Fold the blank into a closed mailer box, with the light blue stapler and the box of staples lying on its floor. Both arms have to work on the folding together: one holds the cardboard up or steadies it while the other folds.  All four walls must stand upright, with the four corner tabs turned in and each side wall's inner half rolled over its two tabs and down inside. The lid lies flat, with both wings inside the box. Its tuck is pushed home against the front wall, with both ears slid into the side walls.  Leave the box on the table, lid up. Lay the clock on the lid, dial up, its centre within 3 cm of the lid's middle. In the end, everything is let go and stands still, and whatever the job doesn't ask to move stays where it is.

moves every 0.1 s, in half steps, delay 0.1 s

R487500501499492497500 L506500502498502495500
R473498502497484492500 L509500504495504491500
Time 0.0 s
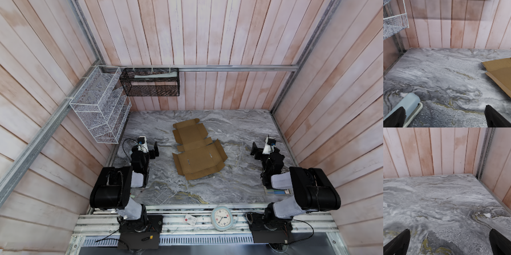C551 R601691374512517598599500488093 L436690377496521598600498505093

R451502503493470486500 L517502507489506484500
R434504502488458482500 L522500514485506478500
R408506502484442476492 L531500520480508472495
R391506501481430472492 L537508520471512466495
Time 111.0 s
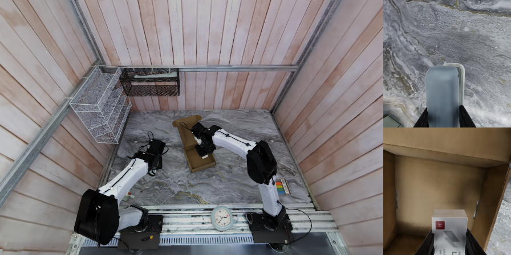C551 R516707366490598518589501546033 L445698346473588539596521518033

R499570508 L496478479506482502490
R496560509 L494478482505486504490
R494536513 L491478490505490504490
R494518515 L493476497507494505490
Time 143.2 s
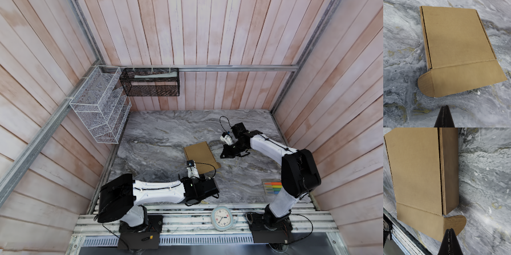C551 R542700356448585507584549524000 L502696330507574567596476516000

R522516501528506475500 L452532501454502491500
R514516502528504480500 L468550497456504492500
R510516507528506481500 L473566497455504494500
R503510512525506487500 L480566496461502494500
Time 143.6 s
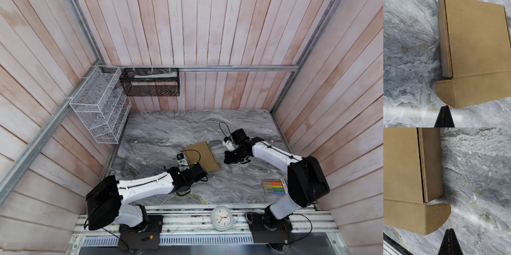C551 R546705350461591513590535528000 L495699334510585552593473526000

R499506517524504491500 L487560499466502492500
R494500519519502497500 L494546498476502494500
R491498520514502502500 L494534498484502497500
R489492521511502505500 L498524495489504500500
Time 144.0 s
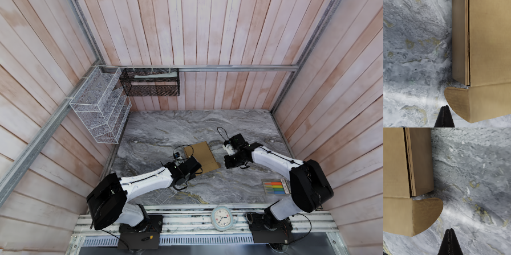C551 R547707348467593518592527529000 L493704335512590543591472531000

R488490523510502507500 L499522493493504501500
R488488523510500507500 L496522494495504502500
R488488523510500507500 L496520494495504502500
R489488521508500506500 L496522494494504504500
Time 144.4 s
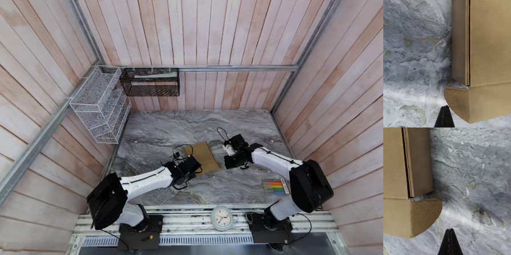C551 R547707348467593518592527529000 L493704335513590542591472531000

R487488520508500506500 L496522494494504504500
R489488519508500506500 L496520494495502502500
R491490516507500505500 L495512496
R493492510 L498504499
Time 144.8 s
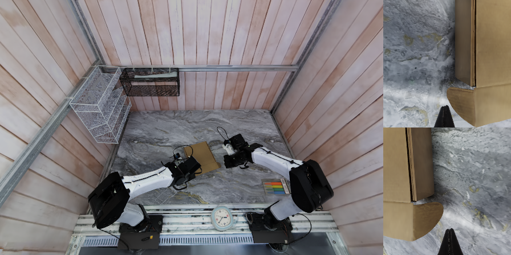C551 R546707350465591521591528530000 L493707334512591540591474531000

R495494507
R497496503
R497496503
R497496501
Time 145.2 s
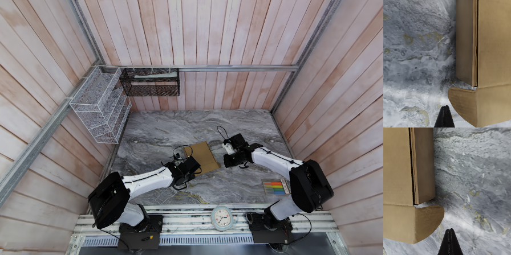C551 R546706351465591522591528530000 L493707334513591540591474531000

R499496502
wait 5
R494510499498504499500 L506506502
R487520499499506497500 L514512504
R478530495499506497500 L522518505
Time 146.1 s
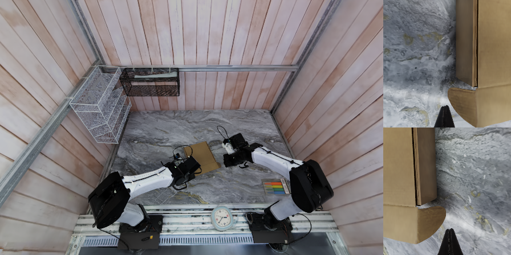C551 R545706351464590523591529530000 L493707335513591539591474531000

R471542492499504497500 L530520506
R471546487497504497500 L535514509
R473546482496504494500 L541506511
R479536482496504494500 L540494513506500496500
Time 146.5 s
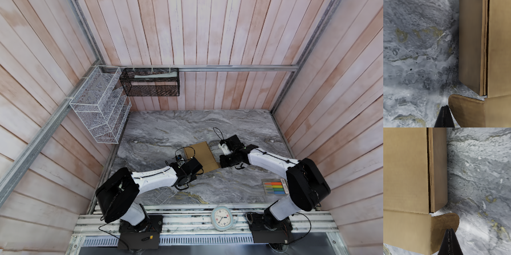C551 R539708350462590523590530530000 L495713335510592537592477531000

R487528486498502495500 L536488513506500496500
R498526488496502494500 L528484512506500496500
R504526491496502494500 L520486509506498496500
R504526491496500494500 L515488506
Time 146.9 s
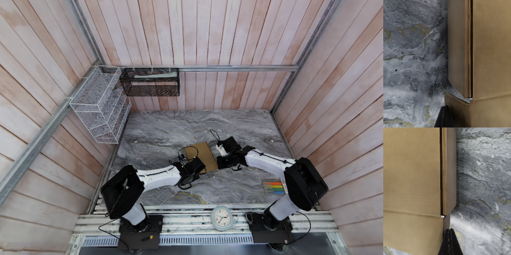C551 R536708349462589524590530530000 L498712336512592538592476531000

R505526489496500494500 L513488506
R504528491496500494500 L513488506
R505528489496500494500 L513488506
R505526489496500494500 L513488506
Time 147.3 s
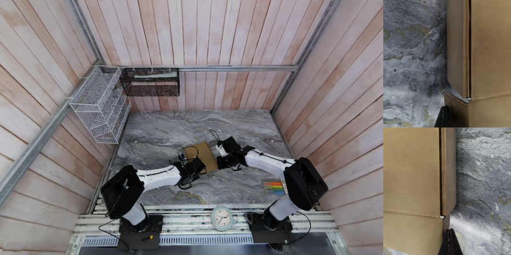C551 R536709349463590524591529530000 L498712336512592538592475531000

R506518492 L511490505
R503508497 L505494504
hold
hold
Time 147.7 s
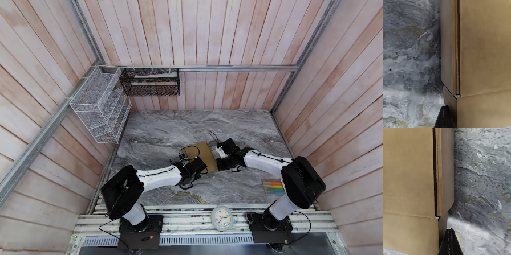C551 R537711348464591522591529530000 L500711337513591540591474531000

hold
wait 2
R512494503503500499500
R522488505
R526486505510506498500
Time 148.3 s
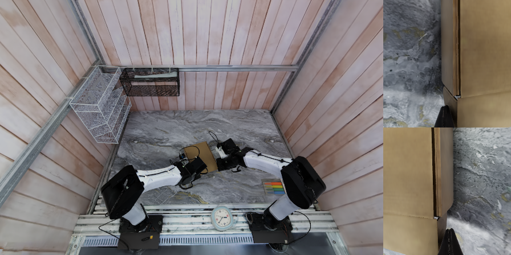C551 R537712348465591522591528530000 L500711337512591540591474531000

R525480507514510497500
R528474501529516497500
R523468501545522497500
R523466492558526497500
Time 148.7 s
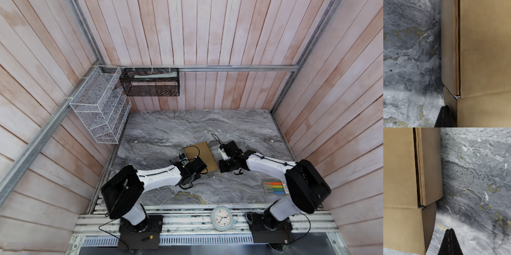C551 R542712345469590531594522527000 L500711337512591540591474531000

R517462492568528499500
R513464499568530499500
R511464509565532500500
R497464518565534502500
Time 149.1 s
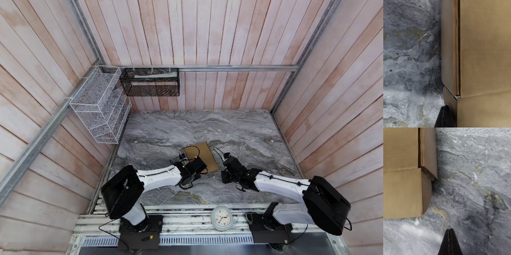C551 R544713338477580556596510526000 L500711337512591540591474531000

R487462520567534505500
R477464518569532506500
R473470517567532507500
R471472516560528508500
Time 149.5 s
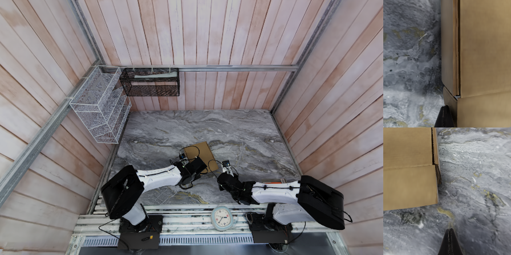C551 R540714336484562576598499521000 L500711337512591540591474531000

R471468516552524511500
R478470517540518513500
R482476516530512511500
R486480518519510511500
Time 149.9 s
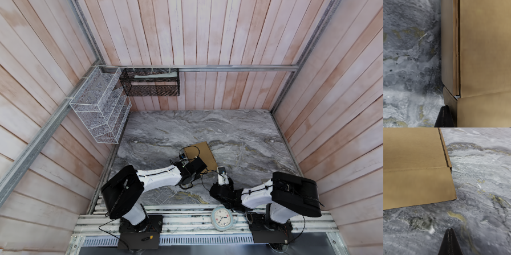C551 R536714336488548587599496516000 L500711337512591540591474531000

R491486516513506510500
R493486512509506508500
R495486511507504505500
R501486509506504502500
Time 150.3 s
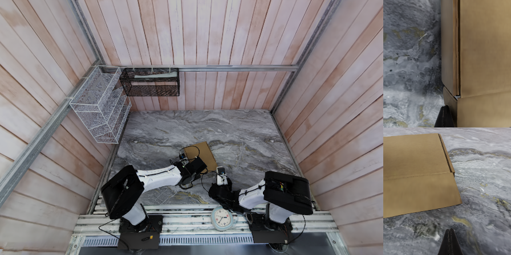C551 R535714337487545589599499515000 L500711337512591540591474531000

R501486509506504502500
R494490519504502500500
R488492528503500499500
R483494539
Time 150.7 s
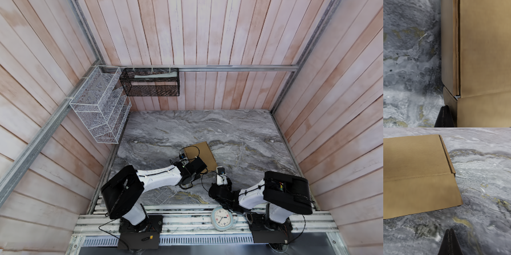C551 R534714337487544589599499515000 L500711337512591540591474531000

R479494548
R483490540503498503500
R488486532504496506500
R495484522504496506500
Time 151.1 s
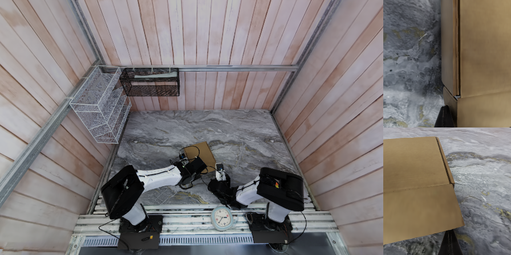C551 R534714343489543589599498513000 L500711337512591540591474531000

R504486517502496505500
R510492511
R513494510
R507490509502500505500
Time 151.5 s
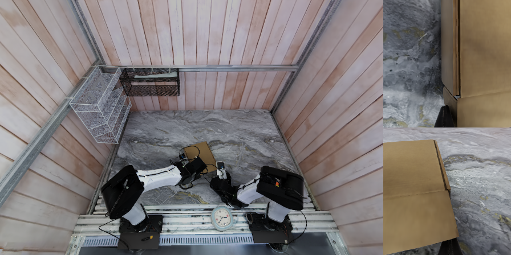C551 R536715345489544589599498514000 L500711337512591540591474531000

R502486510502500505500
R497484507502500505500
R497484507502500505500
R497484507502500505500
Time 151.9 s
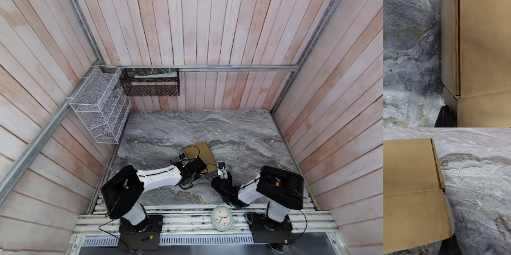C551 R537715345489544589599498513000 L500711337512591540591474531000

R497484507502500505500
R497482501504502506500
R496482494504504506500
R501486477502504505500
R509490463
